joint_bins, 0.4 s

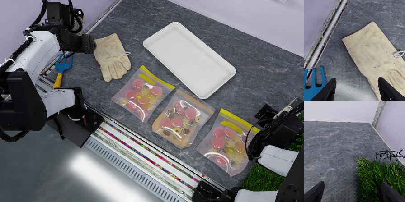R joints 1 90 19 47 14 -1, 375 -344 71, 89 -24 -39, -21 -97 10, 92. L joints 34 54 33 -34 7 6, 224 422 103, 55 21 -81, 40 -92 4, 67. Camera -89 -78 712, 37 22 -90, 53 -85 1

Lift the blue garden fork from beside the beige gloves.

128 128 128 128 128 128 255 173 143 150 77 132 170 157
